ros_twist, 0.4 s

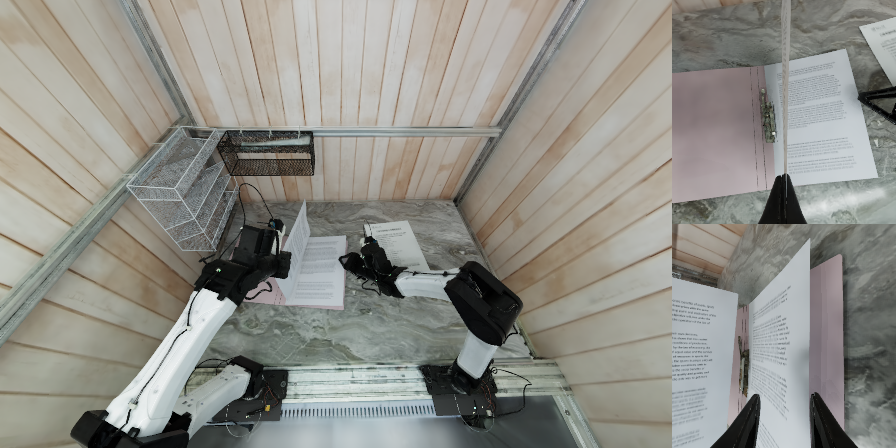R 369 20 69, 59 60 -54, -5 -65 -76, 37. L 287 215 234, 63 -15 -77, -21 -98 2, 0. Camera -50 62 802, 63 -1 -77, -2 -100 0

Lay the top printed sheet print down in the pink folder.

right_twist: {linear: {x: 0.016, y: -0.088, z: 0.090}, angular: {x: 0.14, y: 0.07, z: 0.11}}
right_gripper: {position: 0.051}
left_twist: {linear: {x: -0.007, y: -0.081, z: -0.012}, angular: {x: 0.43, y: -0.03, z: 0.02}}
left_gripper: {position: 0.000}
